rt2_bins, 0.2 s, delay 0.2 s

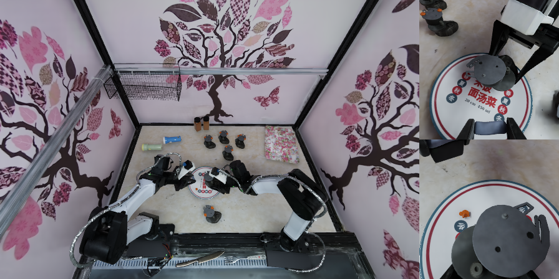R 245 34 62, 15 81 -57, 98 -18 -1, 55. L 230 144 124, 30 -77 -56, -91 -41 8, 29. Camera -145 37 903, 63 4 -78, 7 -100 1

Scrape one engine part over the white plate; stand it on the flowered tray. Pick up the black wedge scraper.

0 128 128 128 128 128 128 216 129 128 128 128 128 128 255
